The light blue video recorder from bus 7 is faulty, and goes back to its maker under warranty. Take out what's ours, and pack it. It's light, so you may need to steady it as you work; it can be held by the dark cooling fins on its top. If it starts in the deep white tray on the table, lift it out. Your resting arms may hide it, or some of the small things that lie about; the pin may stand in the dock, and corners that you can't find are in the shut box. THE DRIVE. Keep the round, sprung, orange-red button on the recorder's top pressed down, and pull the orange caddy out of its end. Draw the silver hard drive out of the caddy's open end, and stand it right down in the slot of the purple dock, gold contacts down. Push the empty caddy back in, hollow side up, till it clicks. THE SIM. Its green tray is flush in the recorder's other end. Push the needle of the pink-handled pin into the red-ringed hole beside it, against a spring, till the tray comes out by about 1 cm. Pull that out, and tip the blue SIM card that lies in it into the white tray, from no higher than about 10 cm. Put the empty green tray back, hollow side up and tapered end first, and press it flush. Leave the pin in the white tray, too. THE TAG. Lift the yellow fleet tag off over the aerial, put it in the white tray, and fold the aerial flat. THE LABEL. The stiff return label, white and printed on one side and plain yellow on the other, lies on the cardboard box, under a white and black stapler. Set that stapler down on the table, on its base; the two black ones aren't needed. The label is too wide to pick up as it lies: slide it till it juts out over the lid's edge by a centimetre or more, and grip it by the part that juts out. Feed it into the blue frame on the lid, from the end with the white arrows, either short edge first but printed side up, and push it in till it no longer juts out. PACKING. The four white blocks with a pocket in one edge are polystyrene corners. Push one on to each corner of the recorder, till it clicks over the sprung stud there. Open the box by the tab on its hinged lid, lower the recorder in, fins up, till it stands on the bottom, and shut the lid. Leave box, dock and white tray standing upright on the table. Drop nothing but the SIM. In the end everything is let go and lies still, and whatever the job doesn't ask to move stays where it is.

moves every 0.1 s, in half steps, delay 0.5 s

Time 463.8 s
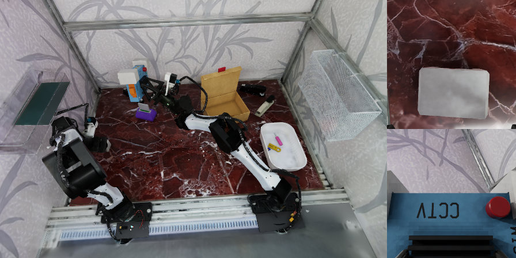C555 R445642411428437529510532594064 L382702366496590543600506496089

R483548521489502487490
R483546519490500490490
R485542515490500490490
R487538511492500492490
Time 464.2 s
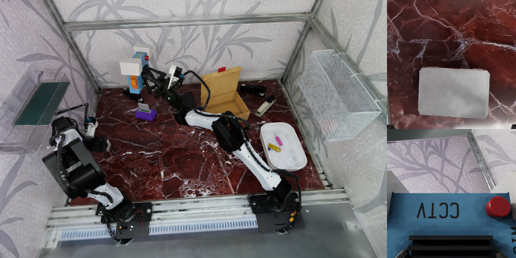C555 R449630408435428525509525596064 L382702366496590543600506496089

R490534508494500494490
R492526504
R496516500
R498514498
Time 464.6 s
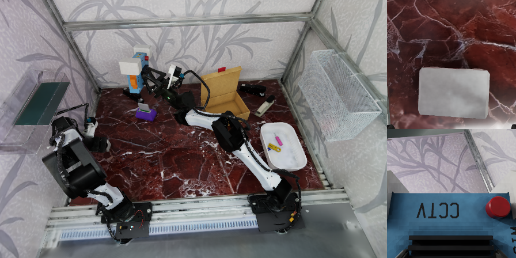C555 R448631410433430527510527596064 L382702366496590543600506496089

R498512498
R498508498
hold
R502494496
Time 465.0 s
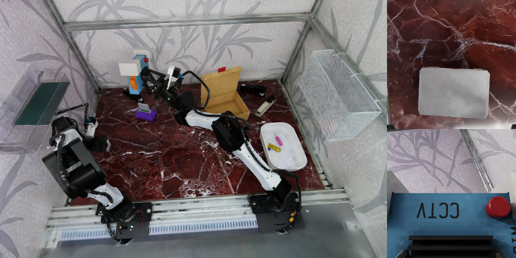C555 R447634410432433529511529595064 L382702366496590543600506496089

R504488494
R504488494
R504488494
R504490496
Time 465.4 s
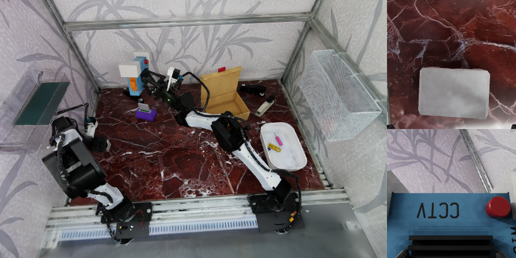C555 R447637411431434530512531594064 L382702366496590543600506496089

R504490498
R502492498
R500494498
R500494498
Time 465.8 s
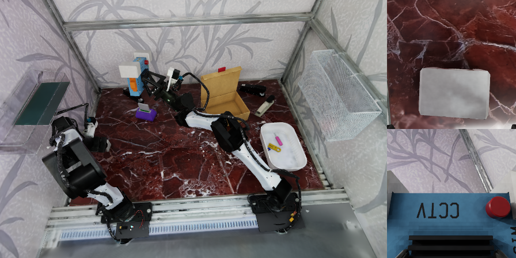C555 R447637411431434530512530595064 L382702367496590543600506496089

R502494500 L499516518504502502500
R502494500 L496534534506502504500
R500494498 L498548536
R500494498 L507562528
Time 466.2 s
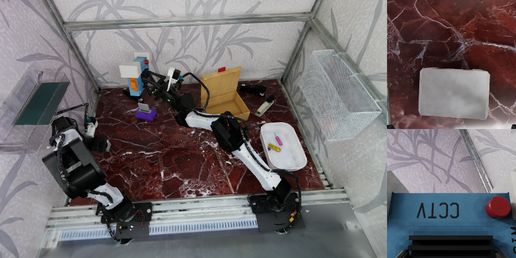C555 R447637411431433529511530595064 L382702367496590543600506496089

R500494498 L511562515496500498500
R502494500 L514560507492500496500
R502494500 L512554499492500496500
R500494498 L514548495490498496500
R500494498 L514538491492498496500
